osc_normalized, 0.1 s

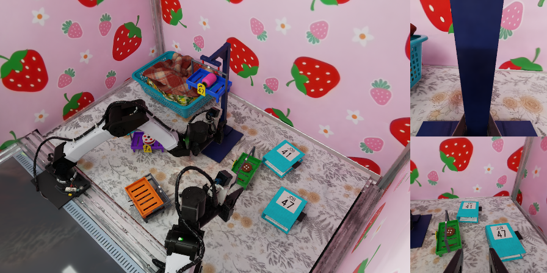R 252 -274 228, 98 -9 -17, -10 -100 0, 29. L 557 12 61, 99 8 -11, 8 -100 0, 18. Camera -173 -534 1025, 49 43 -76, 65 -76 -1

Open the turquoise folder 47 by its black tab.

[0.000, 0.000, 0.000, 0.000, 0.000, 0.000, 0.37, -0.005, -0.007, 0.000, 0.000, 0.000, 0.000, 1.00]
